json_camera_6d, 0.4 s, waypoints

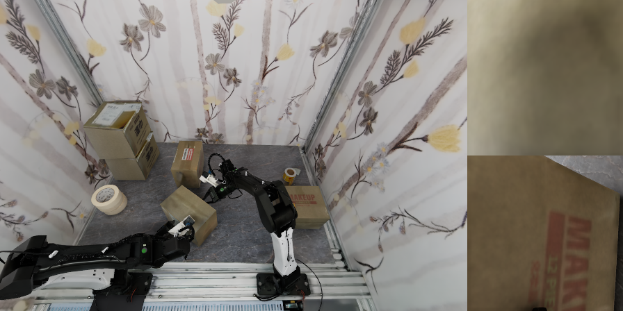R -135 210 846, -83 54 15, 25 13 96, 0. L -228 299 768, 7 -13 99, 68 73 5, 58. Camera 883, 3 -67 -75
{"right": {"position": [-0.135, 0.210, 0.846], "rotation": [-0.498, -0.832, 0.245, 0.254, 0.130, 0.958], "gripper": 0.000}, "left": {"position": [-0.228, 0.299, 0.768], "rotation": [0.731, -0.669, -0.137, 0.679, 0.733, 0.046], "gripper": 0.058}}

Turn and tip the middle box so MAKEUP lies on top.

{"right": {"position": [-0.123, 0.194, 0.844], "rotation": [-0.497, -0.831, 0.249, 0.268, 0.125, 0.955], "gripper": 0.000}, "left": {"position": [-0.232, 0.289, 0.746], "rotation": [0.703, -0.690, -0.172, 0.707, 0.703, 0.070], "gripper": 0.058}}
